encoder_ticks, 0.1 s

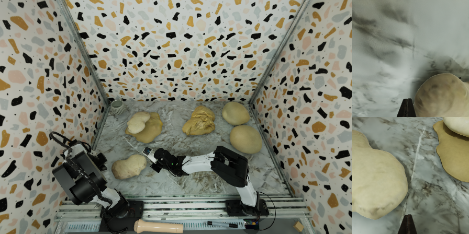R joints 66 121 69 15 8 -2, 244 186 56, 45 67 -59, 86 -49 11, 0. L joints 43 89 50 -55 13 1, 195 434 48, 11 -20 -97, 66 -72 22, 0. Camera -127 62 878, 64 -2 -77, -1 -100 2
2798,3421,2834,2223,2143,2030,0,2541,3059,2621,1425,2191,2060,0

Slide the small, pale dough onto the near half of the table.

2803,3488,2823,2259,2139,2025,0,2530,3081,2572,1501,2194,2071,0
